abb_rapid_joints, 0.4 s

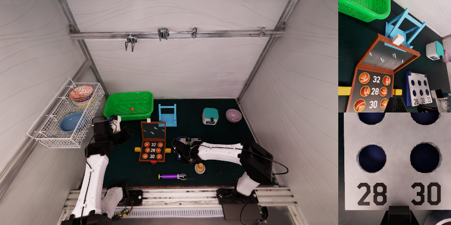R joints 60 97 57 -42 14 59, 193 -57 46, 27 -1 -96, -1 -100 0, 20. L joints 9 53 49 -40 33 -23, 275 257 241, 69 -44 -57, 2 -78 63, 0. Camera -129 57 874, 65 0 -76, -1 -100 -1
T_ROB_R: MoveAbsJ [59.6,97.3,57.2,-41.8,13.8,58.8], vmax, fine, tool0;
T_ROB_R: g_MoveTo 20.0;
T_ROB_L: MoveAbsJ [8.9,52.5,49.3,-39.9,32.7,-22.8], vmax, fine, tool0;
T_ROB_L: g_MoveTo 0.0;

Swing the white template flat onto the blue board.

T_ROB_R: MoveAbsJ [59.7,99.6,54.9,-36.8,12.8,59.5], vmax, fine, tool0;
T_ROB_R: g_MoveTo 18.1;
